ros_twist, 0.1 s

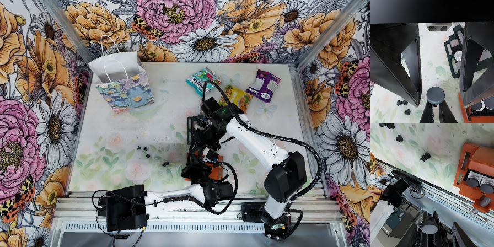R 225 7 150, -45 53 -72, -11 -83 -55, 42. L 209 23 140, 86 23 -45, -9 -81 -58, 8. Camera 58 51 912, 35 0 -94, 4 -100 1

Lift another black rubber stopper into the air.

right_twist: {linear: {x: 0.000, y: 0.000, z: 0.000}, angular: {x: 0.00, y: 0.00, z: 0.00}}
right_gripper: {position: 0.042}
left_twist: {linear: {x: -0.003, y: 0.004, z: 0.012}, angular: {x: -0.06, y: 0.02, z: 0.01}}
left_gripper: {position: 0.004}
